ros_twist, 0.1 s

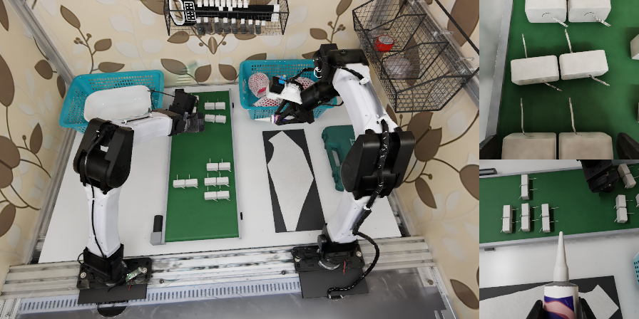R 339 -185 245, 6 67 -74, 99 -10 -1, 25. L 502 116 45, 63 3 -78, 4 -100 0, 94. Camera -161 -40 851, 52 -3 -85, -7 -100 0

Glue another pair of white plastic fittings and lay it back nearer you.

right_twist: {linear: {x: 0.000, y: 0.000, z: 0.000}, angular: {x: 0.00, y: 0.00, z: 0.00}}
right_gripper: {position: 0.000}
left_twist: {linear: {x: 0.000, y: 0.000, z: 0.000}, angular: {x: 0.00, y: 0.00, z: 0.00}}
left_gripper: {position: 0.060}
